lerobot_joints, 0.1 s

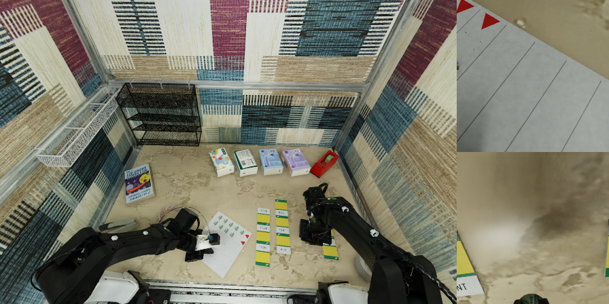R joints 8 75 47 -62 1 22, 191 -282 61, -3 -1 -100, -26 -97 2, 12. L joints -35 78 24 -9 32 47, 158 83 16, 0 -66 -75, -100 0 0, 0. Camera -102 -1 834, 69 3 -72, 3 -100 -1
{"right_j1.pos": 7.8, "right_j2.pos": 74.6, "right_j3.pos": 46.5, "right_j4.pos": -62.4, "right_j5.pos": 0.8, "right_j6.pos": 22.0, "right_grip.pos": 13, "left_j1.pos": -35.2, "left_j2.pos": 78.1, "left_j3.pos": 24.4, "left_j4.pos": -8.9, "left_j5.pos": 31.9, "left_j6.pos": 47.3, "left_grip.pos": 0}

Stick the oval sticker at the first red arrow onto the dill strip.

{"right_j1.pos": -3.9, "right_j2.pos": 72.2, "right_j3.pos": 44.6, "right_j4.pos": -62.0, "right_j5.pos": 0.1, "right_j6.pos": 3.0, "right_grip.pos": 7, "left_j1.pos": -35.0, "left_j2.pos": 78.6, "left_j3.pos": 24.2, "left_j4.pos": -9.9, "left_j5.pos": 30.9, "left_j6.pos": 46.8, "left_grip.pos": 0}
